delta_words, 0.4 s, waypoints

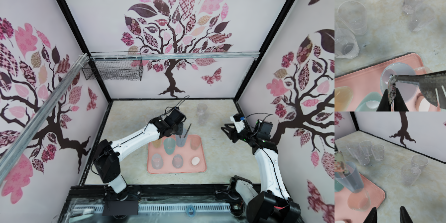R 317 650 424, -58 39 71, 78 2 63, 29. L 50 687 449, 31 79 54, 94 -17 -29, 5. Camera 896, -1 77 64, 100 1 0

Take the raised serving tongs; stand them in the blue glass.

R right 0 tipaway 0 open 1 L left 3 up 1 near 2 tipaway 0 open 29
